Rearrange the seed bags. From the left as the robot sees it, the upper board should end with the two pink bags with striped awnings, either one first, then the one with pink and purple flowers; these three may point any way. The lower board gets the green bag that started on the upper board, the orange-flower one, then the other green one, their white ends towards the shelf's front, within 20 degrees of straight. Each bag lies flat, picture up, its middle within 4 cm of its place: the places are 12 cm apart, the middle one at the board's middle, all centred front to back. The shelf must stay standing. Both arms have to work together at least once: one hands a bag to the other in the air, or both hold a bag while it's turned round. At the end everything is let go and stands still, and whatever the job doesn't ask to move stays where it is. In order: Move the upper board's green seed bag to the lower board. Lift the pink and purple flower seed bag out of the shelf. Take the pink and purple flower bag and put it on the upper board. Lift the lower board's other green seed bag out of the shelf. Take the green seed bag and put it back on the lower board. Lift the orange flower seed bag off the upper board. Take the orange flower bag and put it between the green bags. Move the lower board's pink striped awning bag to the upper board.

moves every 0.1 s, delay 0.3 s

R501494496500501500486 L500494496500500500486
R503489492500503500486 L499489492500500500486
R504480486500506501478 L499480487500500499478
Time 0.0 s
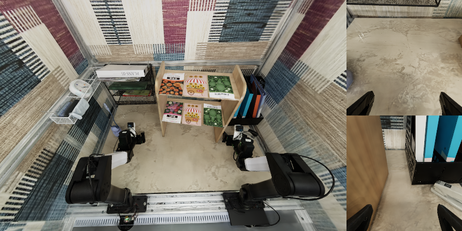C552 R595678355507530595600495495090 L434684358500551586600498502090

R506475481500508501485 L499474483501499499485
R505481479498512505478 L504479484501498496478
R505491478496515508486 L508488486500497493485
R505501477494519513492 L514497489499496489492
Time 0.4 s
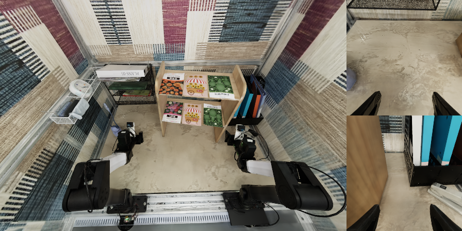C552 R596673353509527596600495492066 L434679357500550587600498501066

R507502477495522516500 L519498491501495486500
R509497477499524518500 L522493493503493484500
R511491477502526519500 L521489495505491482500
R510484479506526520500 L521483498508490481500
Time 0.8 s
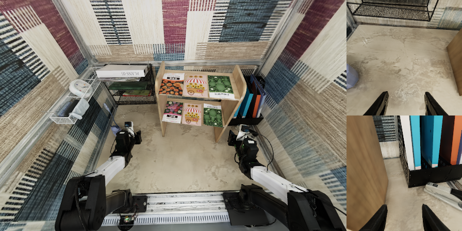C552 R595666347517527595598503482049 L437674354502548588600492503049

R507479480509525520500 L521481498509489479500
R502475481511523521500 L523479498510489477500
R498473481513521521500 L524477499511489476500
R493467484515518522500 L524475499511488474500
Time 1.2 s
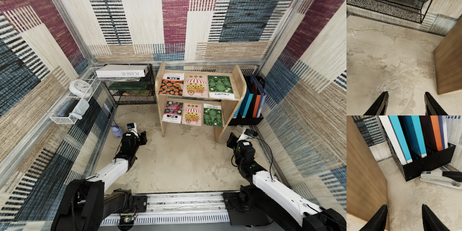C552 R594664341529530591591521464048 L446673352505545589597475507048

R490463487516515522500 L524475499511488473500
R488459491516512522500 L522476499510489474500
R487457493516510521500 L519477499509489475500
R486457496514508520500 L516480499508490476500
